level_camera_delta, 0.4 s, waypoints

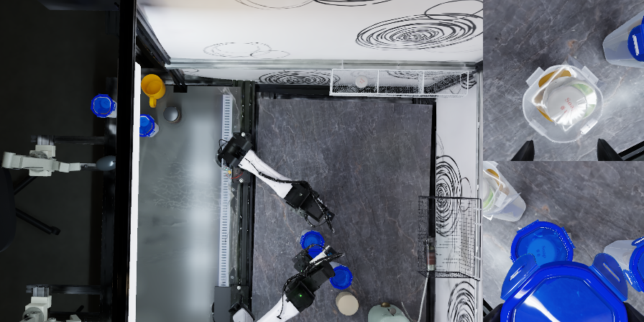R 237 1780 -318, 29 91 29, 72 -1 -70, 86. L 218 1831 -122, 25 95 -16, -49 -2 -87, 53. Camera 2016, -1 100 2, 100 1 0

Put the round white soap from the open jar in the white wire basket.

R500500500500500500494 L520527486506488510499
